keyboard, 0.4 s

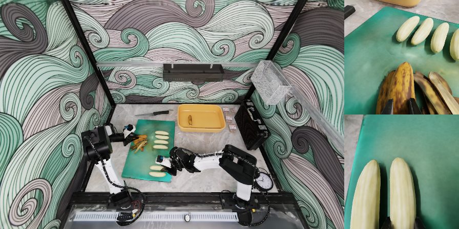R -55 865 306, -74 67 4, 11 5 99, 23. L -243 838 511, 81 48 34, 38 0 -92, 16. Camera 892, 0 76 65, 100 0 0

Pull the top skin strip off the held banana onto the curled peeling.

R> r1 x2 L> f1 x2
